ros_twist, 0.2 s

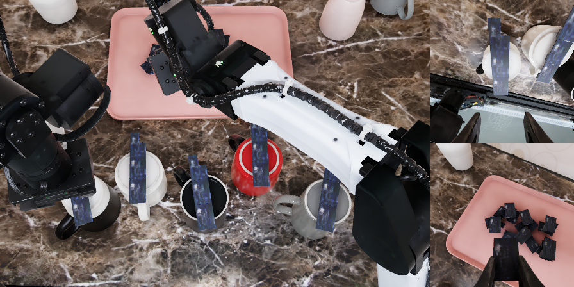R 420 53 153, 63 29 -72, 46 -89 4, 26. L 168 187 188, -6 -1 -100, 28 -96 -1, 47. Camera 5 -9 787, 38 -1 -93, 1 -100 2

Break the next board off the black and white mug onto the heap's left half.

right_twist: {linear: {x: 0.241, y: 0.017, z: -0.120}, angular: {x: 0.07, y: -0.06, z: 0.04}}
right_gripper: {position: 0.000}
left_twist: {linear: {x: 0.001, y: -0.002, z: 0.001}, angular: {x: 0.00, y: 0.00, z: 0.00}}
left_gripper: {position: 0.048}
